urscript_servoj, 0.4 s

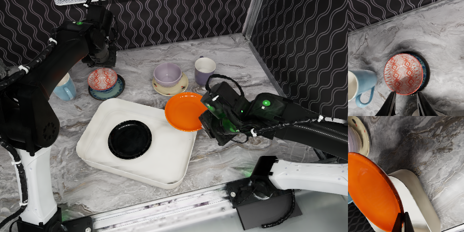R joints 43 50 40 -49 11 104, 187 -172 141, 49 21 -84, -76 -38 -54, 4. L joints -27 124 118 -54 -18 -7, 502 110 174, 55 7 -83, -19 -96 -20, 31. Camera -128 1 723, 54 -13 -84, -23 -97 0
servoj([0.7552, 0.8792, 0.7044, -0.8586, 0.1861, 1.8238]) # right
rq_move(244) # right
servoj([-0.4786, 2.1668, 2.0582, -0.9383, -0.3142, -0.1218]) # left
rq_move(169) # left

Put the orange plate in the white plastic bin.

servoj([0.9580, 1.0168, 0.7393, -0.6729, 0.2625, 1.9100]) # right
rq_move(255) # right
servoj([-0.4214, 2.0589, 1.9987, -1.0042, -0.3350, -0.1397]) # left
rq_move(167) # left
